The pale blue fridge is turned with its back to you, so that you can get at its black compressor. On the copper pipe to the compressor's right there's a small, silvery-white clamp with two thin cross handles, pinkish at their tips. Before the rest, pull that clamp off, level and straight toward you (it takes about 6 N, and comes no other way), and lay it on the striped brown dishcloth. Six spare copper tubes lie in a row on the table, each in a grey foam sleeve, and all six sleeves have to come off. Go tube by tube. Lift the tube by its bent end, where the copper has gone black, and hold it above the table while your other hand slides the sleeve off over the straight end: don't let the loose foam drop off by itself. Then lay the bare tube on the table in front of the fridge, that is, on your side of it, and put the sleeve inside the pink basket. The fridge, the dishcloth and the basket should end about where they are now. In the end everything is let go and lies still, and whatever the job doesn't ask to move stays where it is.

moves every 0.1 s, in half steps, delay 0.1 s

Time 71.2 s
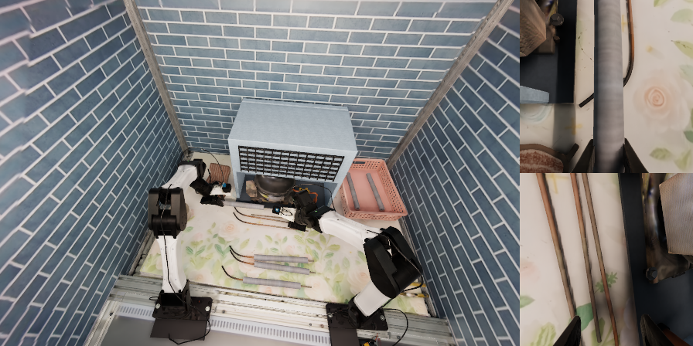C550 R531708359482586548525457587051 L456706373558580488485496401021

R436472544536504485500 L532468487
R436470546538504484500 L532464487
R442470543536504485500 L529462490
R441472539534504487500 L527464488
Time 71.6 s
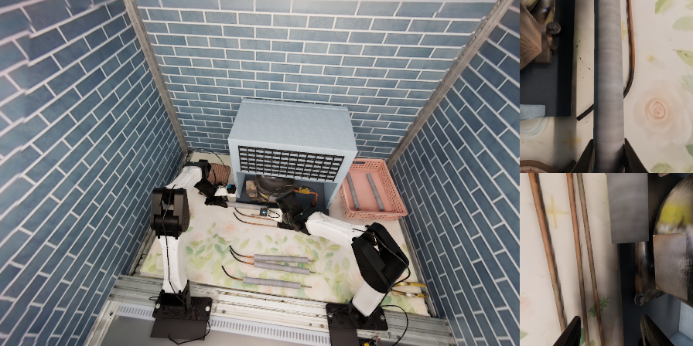C550 R520707362486581557516445582051 L460707372558581488485495401021

R453474537532504487500 L523464489
R459474536530504487500 L521466489
R463476534529504490500 L519464489
R468476529527504492500 L517464489
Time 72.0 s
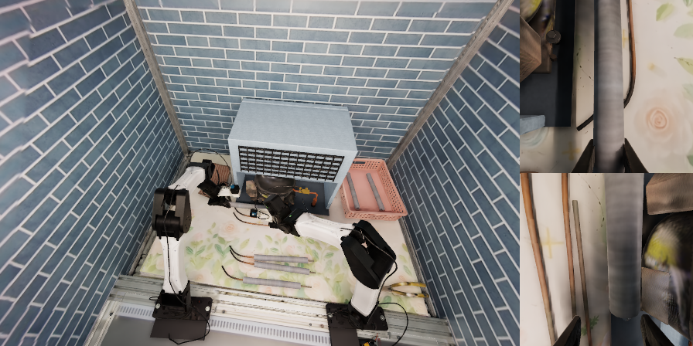C550 R511705364489576565510436576051 L464707372557581488486495401021

R474478528523504495500 L512464488
R479480525519506495500 L514464488
R483480525518506497500 L516464487
R485482520518506497500 L520464487
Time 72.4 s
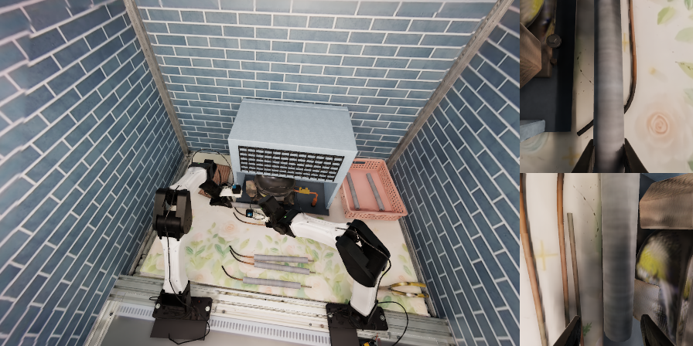C550 R509704366490573568508433574051 L465707372557581488486495401021

R485486518516504496500 L522464487
R485486518516504498500 L520464487503500495500
R487486518516506498500 L515464490503500495500
R490486516514506500500 L509464491503498495500
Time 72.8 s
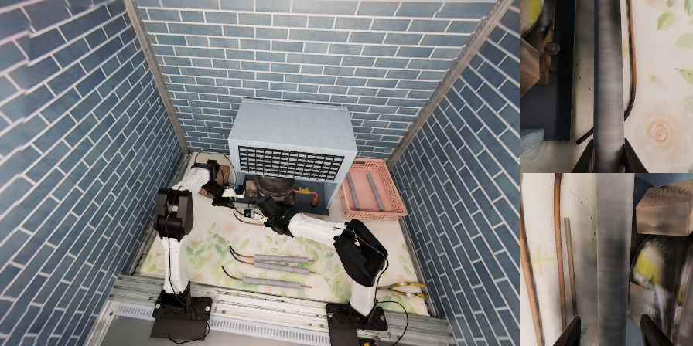C550 R508704366491572569506431572051 L468707371557581488486495401021

R490486516514506500500 L505464491503500495500
R492488517514506500500 L505464491
R492488517514506500500 L505464491503500495500
R492488513512504500500 L505464491
